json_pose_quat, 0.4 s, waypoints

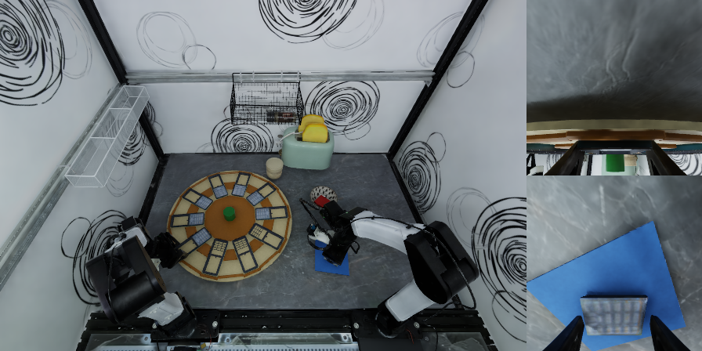R 221 -187 28, 0 0 -100, 83 -56 0, 62. L 229 367 40, 33 -38 -86, 75 66 -1, 54. Camera -123 66 885, 64 0 -77, 0 -100 0
{"right": {"position": [0.221, -0.187, 0.028], "rotation": [0.001, -0.884, -0.467, -0.002], "gripper": 0.062}, "left": {"position": [0.229, 0.367, 0.040], "rotation": [0.236, 0.397, 0.880, -0.110], "gripper": 0.054}}

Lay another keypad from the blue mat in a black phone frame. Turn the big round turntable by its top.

{"right": {"position": [0.219, -0.189, 0.024], "rotation": [0.000, -0.884, -0.468, -0.001], "gripper": 0.063}, "left": {"rotation": [0.235, 0.396, 0.881, -0.111], "gripper": 0.043}}
